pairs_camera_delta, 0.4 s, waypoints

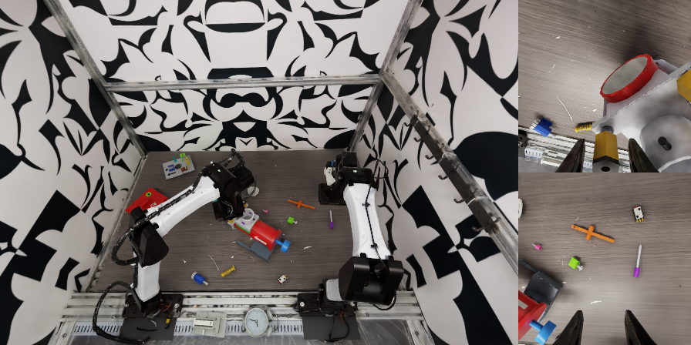R 240 97 819, -7 33 94, 100 5 6, 36. L -104 171 839, 0 63 78, 96 -23 19, 38. Camera 921, -2 -62 -78

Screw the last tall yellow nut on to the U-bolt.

R: position x=+0 y=+0 z=+0 rotation rx=+0.0 ry=+0.0 rz=+0.0 grip=-1 | L: position x=+0 y=-2 z=-1 rotation rx=+0.0 ry=+0.0 rz=+0.1 grip=-5
